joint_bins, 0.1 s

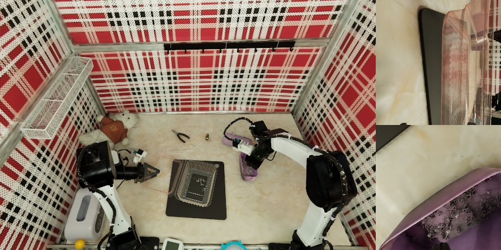R joints 17 106 74 -50 -8 -36, 345 -173 74, 10 17 -98, 81 -59 -2, 1. L joints 23 116 54 -47 65 31, 295 261 49, 21 -90 -39, -9 -41 91, 47. Camera -148 64 899, 66 5 -75, 5 -100 -3

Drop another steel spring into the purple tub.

128 129 126 130 128 128 0 128 128 128 128 128 128 129
